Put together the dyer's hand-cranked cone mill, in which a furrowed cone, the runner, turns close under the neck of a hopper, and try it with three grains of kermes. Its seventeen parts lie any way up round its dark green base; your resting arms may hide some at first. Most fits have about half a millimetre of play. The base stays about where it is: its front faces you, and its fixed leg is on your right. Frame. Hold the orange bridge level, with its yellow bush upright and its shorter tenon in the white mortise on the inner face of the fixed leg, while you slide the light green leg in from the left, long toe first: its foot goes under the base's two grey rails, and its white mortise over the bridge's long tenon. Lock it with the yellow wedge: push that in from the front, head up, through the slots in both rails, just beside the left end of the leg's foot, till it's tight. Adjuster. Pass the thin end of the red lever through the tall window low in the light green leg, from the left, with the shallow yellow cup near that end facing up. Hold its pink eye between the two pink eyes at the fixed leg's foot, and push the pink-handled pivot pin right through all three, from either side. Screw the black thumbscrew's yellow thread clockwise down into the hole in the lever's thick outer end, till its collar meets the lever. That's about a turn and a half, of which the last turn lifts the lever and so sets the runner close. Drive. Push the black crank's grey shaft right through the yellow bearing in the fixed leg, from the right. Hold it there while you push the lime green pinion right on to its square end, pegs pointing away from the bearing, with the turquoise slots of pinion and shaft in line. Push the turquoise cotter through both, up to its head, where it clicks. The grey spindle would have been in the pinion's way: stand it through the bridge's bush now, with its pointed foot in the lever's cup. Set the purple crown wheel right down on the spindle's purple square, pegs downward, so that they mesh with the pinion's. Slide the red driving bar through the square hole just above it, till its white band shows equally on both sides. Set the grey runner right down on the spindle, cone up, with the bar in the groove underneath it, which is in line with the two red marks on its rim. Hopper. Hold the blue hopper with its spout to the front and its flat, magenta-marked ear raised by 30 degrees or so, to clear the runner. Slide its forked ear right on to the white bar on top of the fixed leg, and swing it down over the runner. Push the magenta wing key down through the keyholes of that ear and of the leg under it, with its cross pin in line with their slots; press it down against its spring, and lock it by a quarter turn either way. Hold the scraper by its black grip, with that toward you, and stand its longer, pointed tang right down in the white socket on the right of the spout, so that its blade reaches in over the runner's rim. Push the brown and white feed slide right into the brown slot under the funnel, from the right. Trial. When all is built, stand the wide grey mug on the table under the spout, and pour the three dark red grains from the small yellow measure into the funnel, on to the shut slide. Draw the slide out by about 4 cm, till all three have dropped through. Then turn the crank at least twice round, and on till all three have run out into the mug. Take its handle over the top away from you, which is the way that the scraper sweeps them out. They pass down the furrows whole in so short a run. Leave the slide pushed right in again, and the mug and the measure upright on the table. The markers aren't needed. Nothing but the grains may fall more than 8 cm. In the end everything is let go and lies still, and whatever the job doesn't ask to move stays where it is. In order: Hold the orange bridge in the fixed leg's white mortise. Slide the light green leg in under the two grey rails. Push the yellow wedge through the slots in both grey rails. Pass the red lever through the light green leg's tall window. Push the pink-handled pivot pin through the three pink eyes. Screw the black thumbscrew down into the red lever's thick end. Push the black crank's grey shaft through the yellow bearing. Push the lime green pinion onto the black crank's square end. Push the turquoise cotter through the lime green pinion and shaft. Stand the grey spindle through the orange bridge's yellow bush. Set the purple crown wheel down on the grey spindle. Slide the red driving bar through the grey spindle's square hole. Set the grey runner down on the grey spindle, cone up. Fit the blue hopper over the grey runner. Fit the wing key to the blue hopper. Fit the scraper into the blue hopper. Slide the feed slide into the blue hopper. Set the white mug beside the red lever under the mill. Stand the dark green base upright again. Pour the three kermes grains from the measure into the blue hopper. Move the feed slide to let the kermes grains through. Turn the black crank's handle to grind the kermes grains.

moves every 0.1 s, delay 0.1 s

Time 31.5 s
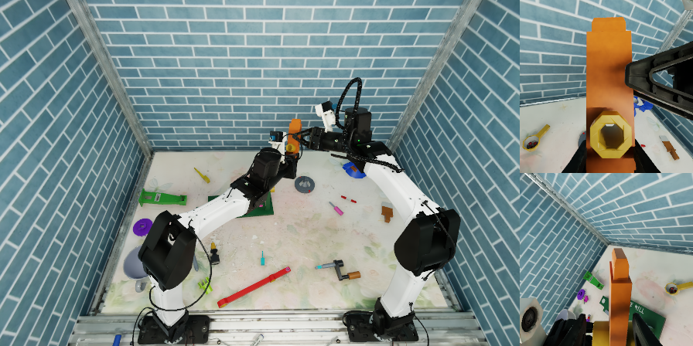C550 R529640405420530552558561554041 L528652396555523580582466454038

R504501497 L499492498
R509500495 L499491498
R514498493 L499491498
R516497490 L498491499
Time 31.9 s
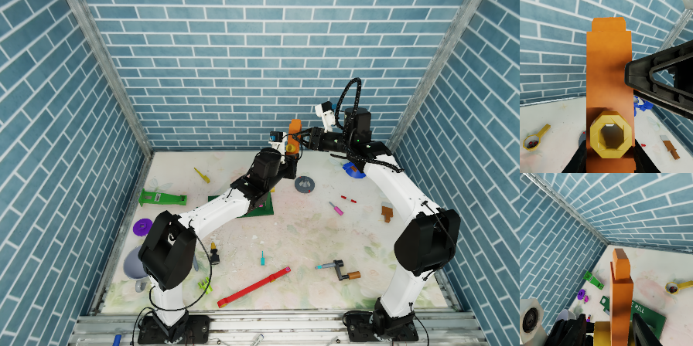C550 R529640405420530552558561553041 L528653396555523580582466454038

R517496489 L499491499
R516498490 L499493499
R513500491 L500496500
R510502492 L500498501
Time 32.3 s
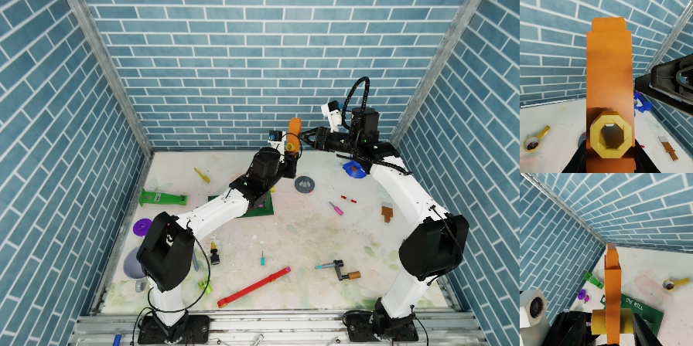C550 R533637403421530553559562552041 L528651395555522581582466454038

R509502492
R510502491
R510500491
R509501492
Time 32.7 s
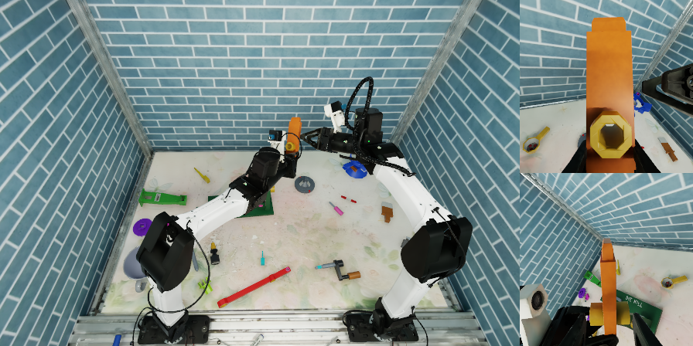C550 R535637401421530553559562552041 L528650395555521581581465453038

R506501494
R504503495
R504504496
R504504496
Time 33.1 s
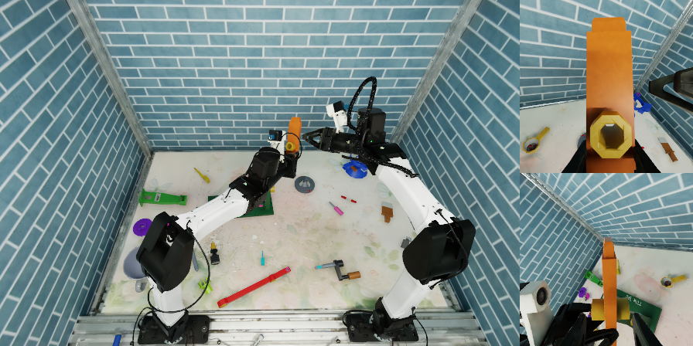C550 R536636401421530553559562552041 L528650395555521581581465453038

R504504496
R503503497
R501501497
R500500498
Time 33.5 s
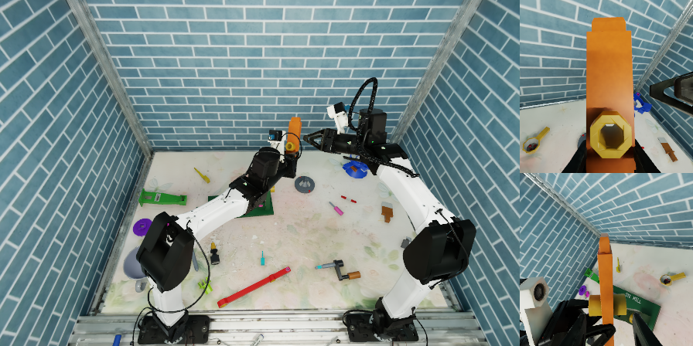C550 R537637400420531552558562553041 L528650395555521581581465453038

hold
hold
hold
hold
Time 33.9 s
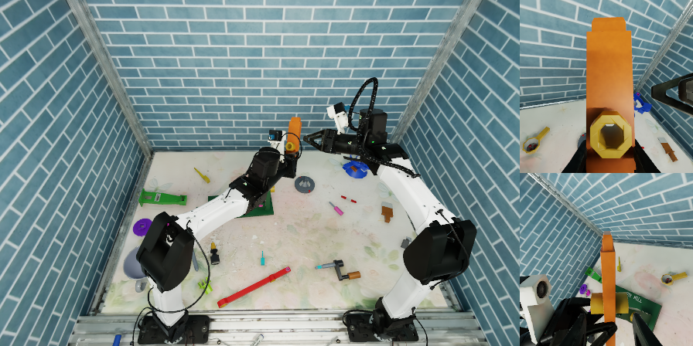C550 R537637399420531551558562553041 L528650395555521581581465453038

R502502496503499498508 L495497500
R504503491505497496508 L489494499500498499490
R508506477514493491505 L473487500501496499490
R510508466521488487500 L457480502501493499490
R513513451529483483500 L439471502502490499490
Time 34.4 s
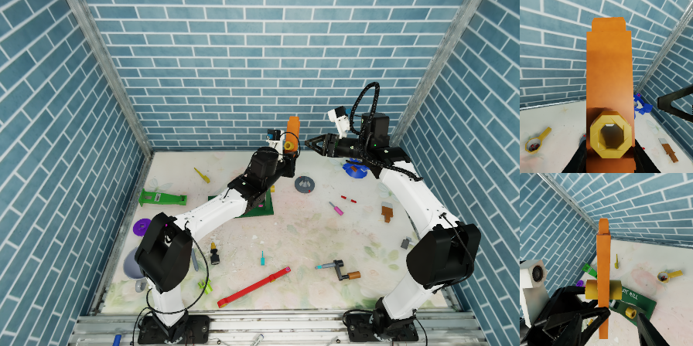C550 R538639397420532550559558557049 L527650395555521581582465454038

R513514444536479481500 L430468501502488499490
R510523446540476480500 L427473495501488500490
R507530451542475480500 L427480492500488501490
R497538474542474481500 L428487488499488502490
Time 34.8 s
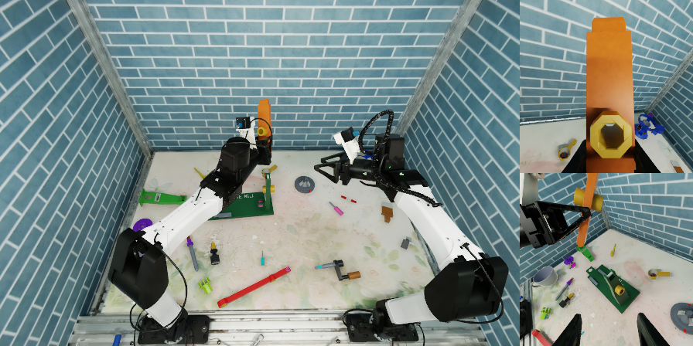C550 R543644377417532545553523582049 L502634397543511590586464463038

R491544494543474482500 L429491485498487503490
R483548522544474484500 L431493480497487503490
R478556539544475485500 L432494477497487503490
R473566548542476486500 L433496473497487503490
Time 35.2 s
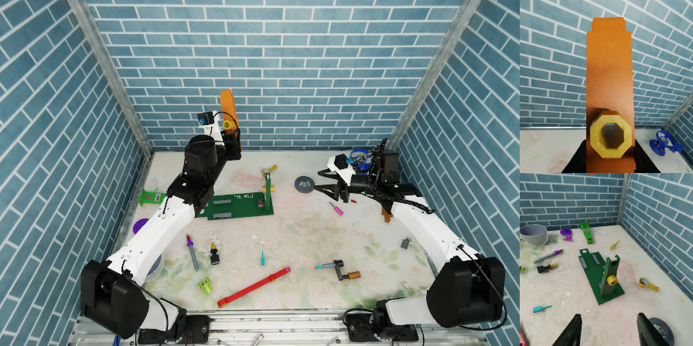C550 R542657375413531537532480593049 L478624393529506596590464475038

R471568547543477487500 L434500471497486503490
R466562538542478490500 L443505472496488502490
R463555533540480492500 L452509474496489502490
R456537523533484495500 L468514484494493501490
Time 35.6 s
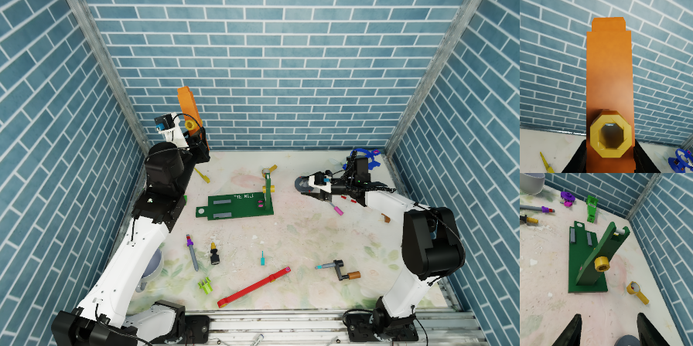C550 R535682387410534528508448585049 L456615383513500599593465488038

R451523516526487497500 L481518493493496500490
R458509510518492499500 L493522501492499500490
R467503510511497499500 L499524505491500500490
R482504510505501499500 L502523505492501500490
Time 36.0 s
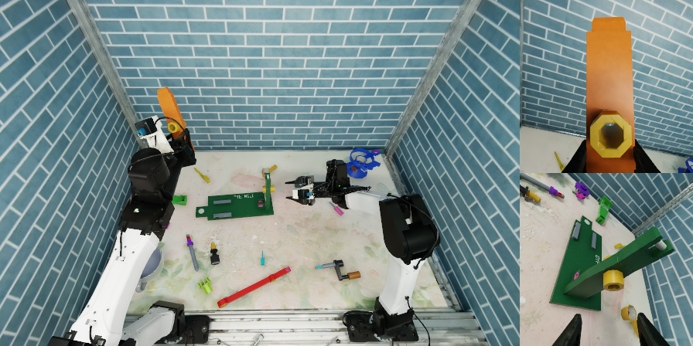C550 R522689388407530522494429571049 L449613379506498600593465494038

R490506511502502499500 L502522504492501500490
R493509510 L502521504493501500490
R494510509 L502521504493501500490
R494510508 L501518504494501500490
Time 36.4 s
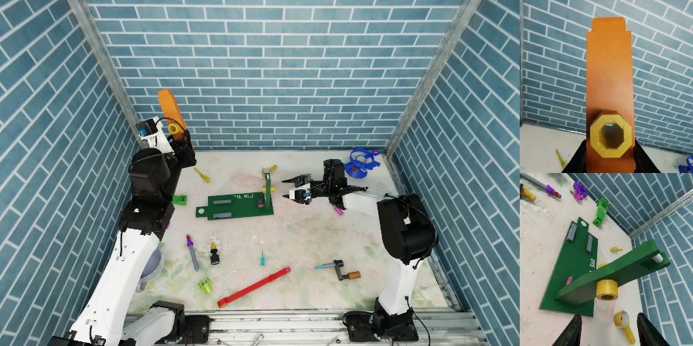C550 R520688389407529523494426567049 L449614379506500600594465494038

R494511508498502499500 L501513503495501500490
R495510506 L501507503
R496506503 L501504503
R498501502 L500502503
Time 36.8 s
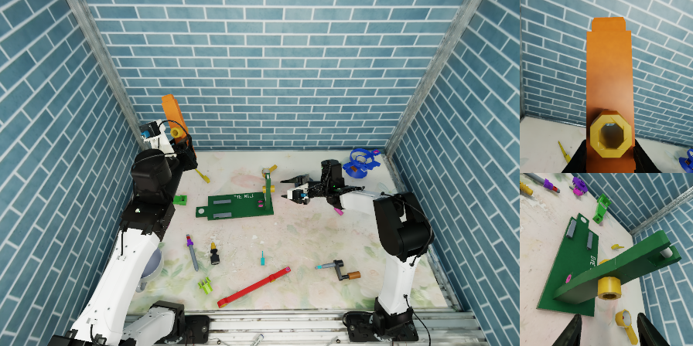C550 R519691390408530524494427568049 L449619379507505600594465495038

R499498502
R500498501 L499498500
L499497500
L500497500
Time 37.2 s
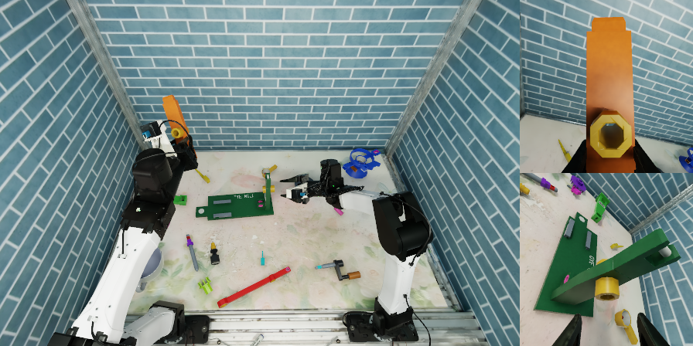C550 R518690391408530524494427568049 L449620380507506600594465495038

L500497500
L500497500
L500497500
L500497500
L500498500
L500497500
L500497500
L500497500
L500497499
L500497499
L500497499
L500497499
R498501499 L500497499
R496502500 L500497499
R491504501 L500497499
R485506503 L500497499
R481506506 L500497499
R480504509 L500497499
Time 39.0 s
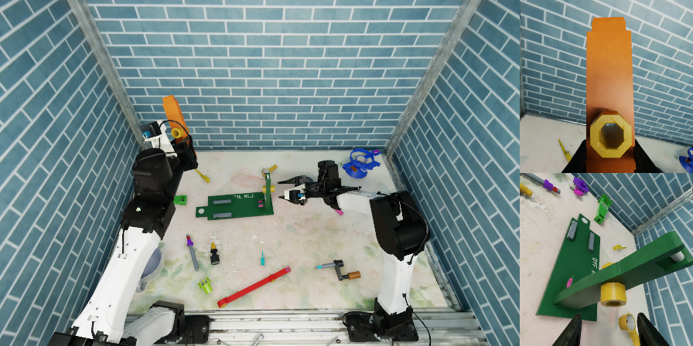C550 R517692390408530523493428569049 L449620380507506600594465496038

R484501509 L500498499
R487500509 L500498499
R491499508 L500498500
R494498508 L499497500
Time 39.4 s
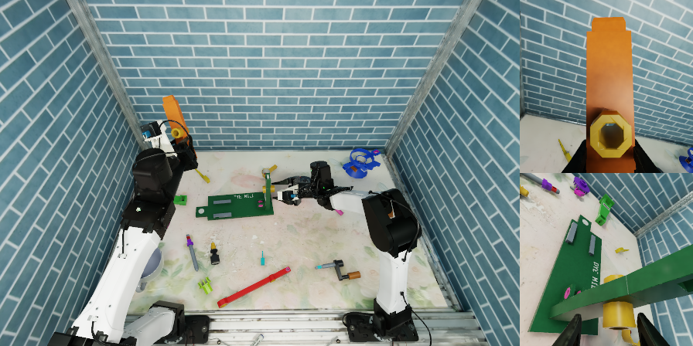C550 R511694391407531522493428569049 L449620380507506600594465496038

R497497507 L499497499
R498497506 L500498500
R498497506
R498497506
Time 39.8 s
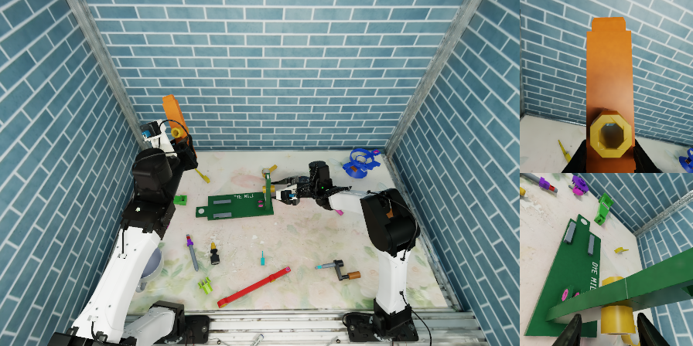C550 R510694391407531522493428569049 L449619380507506600594465495038

R498497504
R499498502
hold
hold
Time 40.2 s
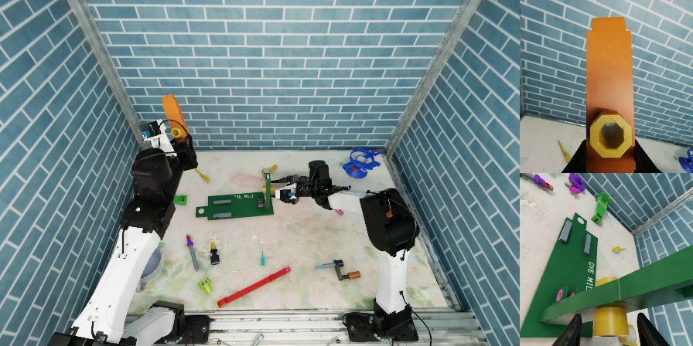C550 R509694393408530524494427568049 L449619380507506600594465495038

hold
R500500500500500500460
R500500500500500500460
R500500500500500500479
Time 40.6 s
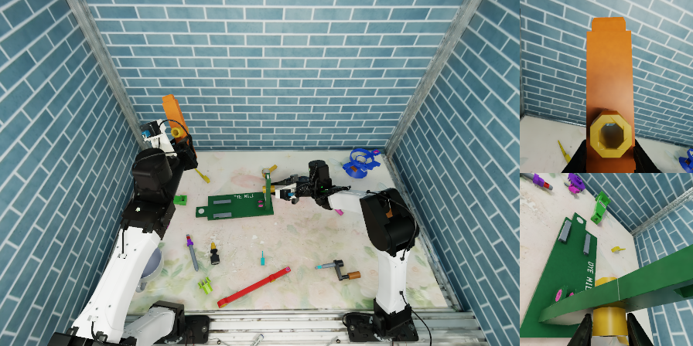C550 R509694393408530524494427568029 L449619380507506600594465495038

R500500500500500500485
R500500500500500500485
R500500500500500500485
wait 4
R503500500
R506500499500501500490
R510500496500502500490
R514500493499503500490
R517500489499504500490
R520501485499505500490
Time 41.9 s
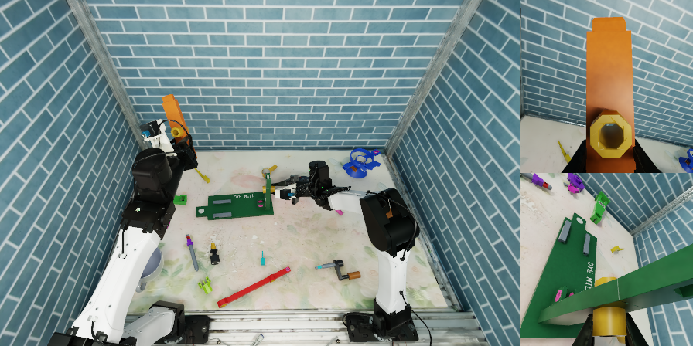C550 R510694393408529525495427568026 L449619380507506600594465495038

R523501483498505499490
R525501483498504499490
R527501483499504499490
R528501483499504499490
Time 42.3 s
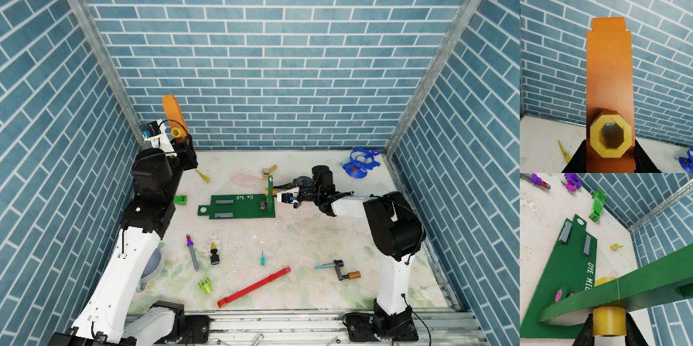C550 R512694390409529530499427568026 L449619380507506600594465495038

R530501483499504499490
R531500483499503499490
R532500484499503498490
R532500484499504498490
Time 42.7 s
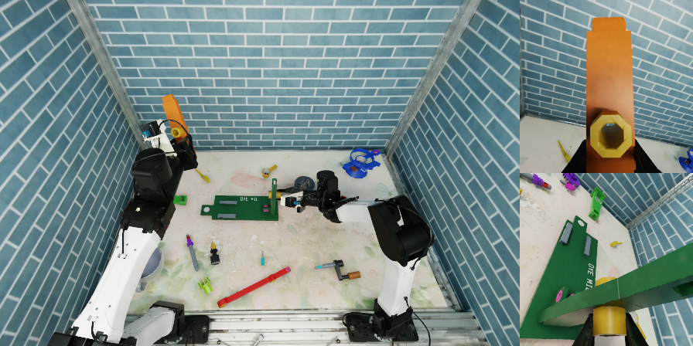C550 R515693386410528533502427568026 L449619380507506600594465495038

R532501484499504498490
R532500484499504498490
R532500484500504499490
R531500485500504498490
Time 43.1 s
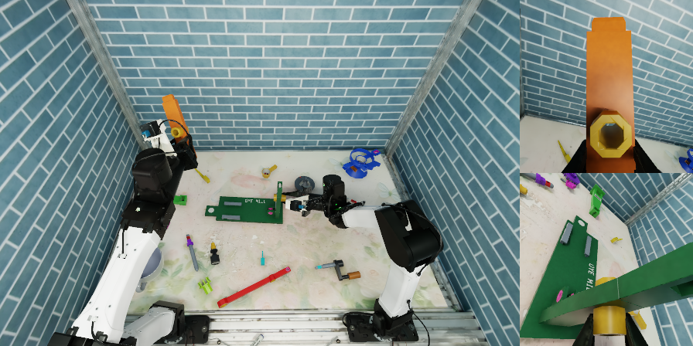C550 R520693383412529537505427569026 L449619380507506600594465495038

R527500487500503498490
R525500489500503498490
R524500490
R524500489500503499490
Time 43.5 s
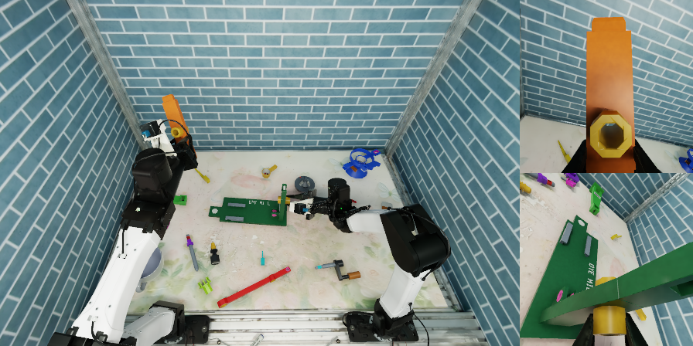C550 R524693380413529539506427569026 L449619380507506600594465495038

R524500490
R523500490
R523500491500502498490
R521500492
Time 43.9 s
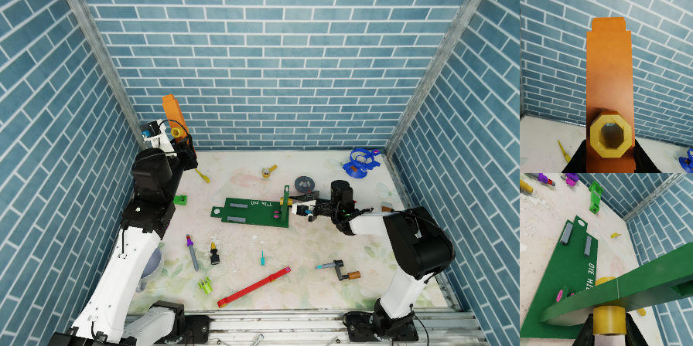C550 R526693379413529540507427568026 L449619380507506600594465495038

R520500493
R518500493
R518500494
R518500494
R518500494
R517500494
R517500494
R519500493
R521500491500502499490
R526500488500503499490
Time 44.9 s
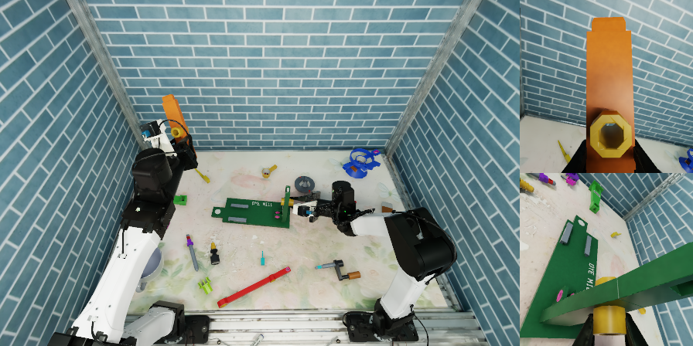C550 R526693378413529540508427568026 L449619380507506600594465495038

R530500486500504499490
R531500485500504499490
R531500485500504498490
R531500486500504498490
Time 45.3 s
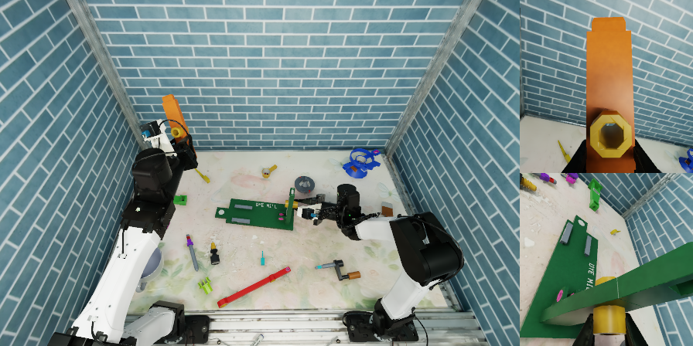C550 R531693376414529543509428568026 L449619380507506600594465495038

R531501485500504499490
R531500485500504499490
R531500485500505499490
R530500485500505499490
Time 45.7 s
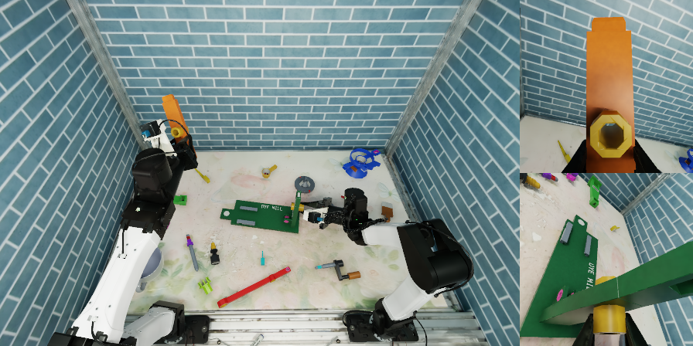C550 R535693373415529545511427568026 L449619380507506600594465495038

R528500486500504499490
R524500489500504499490
R522500490500503499490
R521500490500503499490
